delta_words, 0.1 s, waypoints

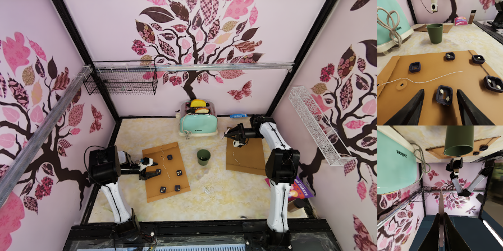R 207 690 527, -99 16 5, -5 -1 -100, 9. L -194 870 409, 92 36 16, 15 5 -99, 60. Camera 907, 0 76 65, 100 0 0

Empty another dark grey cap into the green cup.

R left 1 up 1 tipaway 0 close 9 L down 10 near 5 tipnear 2 open 1
